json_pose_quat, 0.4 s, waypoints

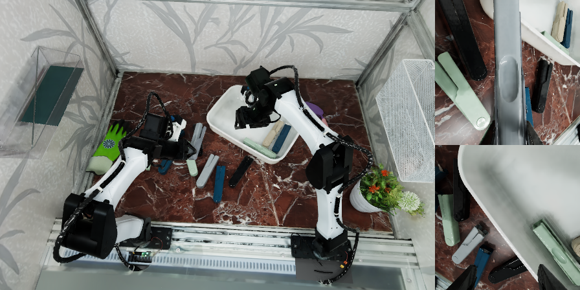R 378 -27 155, 6 35 -93, 31 -90 -32, 55. L 276 158 130, 34 -58 -74, -18 -82 55, 26. Camera -134 45 950, 47 2 -88, 6 -100 1
{"right": {"position": [0.378, -0.027, 0.155], "rotation": [0.173, -0.972, -0.149, -0.060], "gripper": 0.055}, "left": {"position": [0.276, 0.158, 0.130], "rotation": [0.302, 0.933, -0.034, 0.192], "gripper": 0.026}}

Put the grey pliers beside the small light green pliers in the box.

{"right": {"position": [0.375, -0.001, 0.196], "rotation": [0.259, -0.962, 0.019, -0.082], "gripper": 0.056}, "left": {"position": [0.337, 0.044, 0.151], "rotation": [0.489, 0.842, 0.106, 0.201], "gripper": 0.014}}
